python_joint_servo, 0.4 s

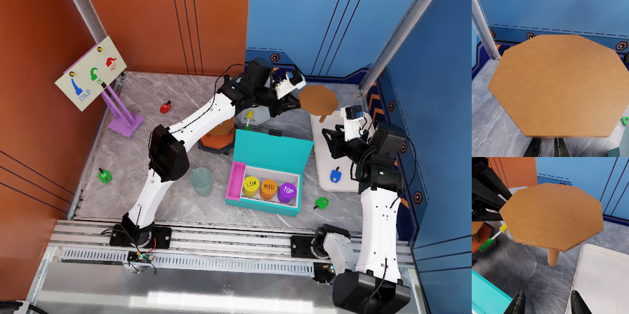R joints -14 52 52 -31 -32 -18, 301 -286 278, 84 35 -43, 38 -92 0, 38. L joints -42 133 132 -28 36 17, 406 -186 264, 15 -90 -40, -99 -17 2, 12. Camera -141 -9 913, 46 1 -89, 6 -100 2
right.servo_j([-0.237, 0.911, 0.905, -0.546, -0.556, -0.306])
right.gripper.move(0.038)
left.servo_j([-0.725, 2.327, 2.300, -0.484, 0.636, 0.289])
left.gripper.move(0.012)

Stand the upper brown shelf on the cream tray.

right.servo_j([-0.234, 0.915, 0.895, -0.493, -0.577, -0.291])
left.servo_j([-0.726, 2.326, 2.301, -0.479, 0.633, 0.288])
left.gripper.move(0.000)
